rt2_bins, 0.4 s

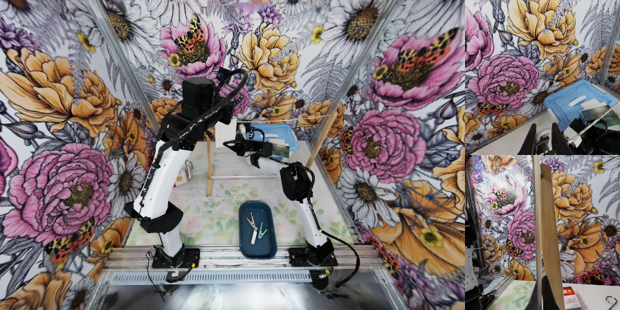R 412 85 319, -20 92 34, 97 24 -9, 2. L 408 69 528, 89 -40 -21, -44 -89 -16, 18. Camera -67 58 795, 65 -1 -76, -1 -100 0

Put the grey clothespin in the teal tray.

0 128 128 128 128 128 128 255 128 128 128 128 129 128 215
